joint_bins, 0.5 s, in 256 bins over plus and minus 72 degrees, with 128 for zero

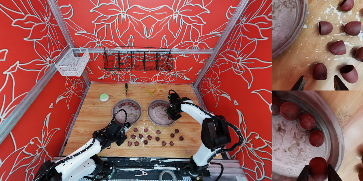R joints 15 102 74 -55 1 73, 332 -214 67, 11 2 -99, -85 -52 -10, 28. L joints -36 56 27 -29 4 11, 188 146 60, 38 -38 -84, -74 -67 -4, 47. Camera -92 60 861, 66 0 -75, 1 -100 1

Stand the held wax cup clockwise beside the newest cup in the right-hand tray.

128 137 130 128 128 127 62 127 146 133 128 127 128 122
